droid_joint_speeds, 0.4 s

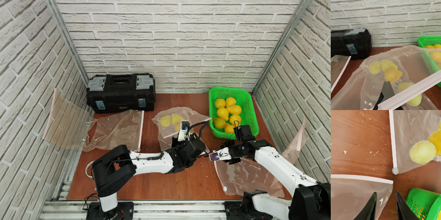R joints 9 67 38 -40 -20 -96, 236 -213 83, 28 38 -88, 89 23 39, 33. L joints -65 102 60 10 -63 -26, 316 -15 179, 97 3 -25, 2 -100 -6, 0. Camera -127 67 883, 63 -1 -78, -1 -100 0

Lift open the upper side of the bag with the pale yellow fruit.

[0.00, 0.00, 0.00, 0.01, 0.01, 0.02, 0.64, 0.31, -0.07, 0.14, 0.08, 0.27, 0.31, 1.00]
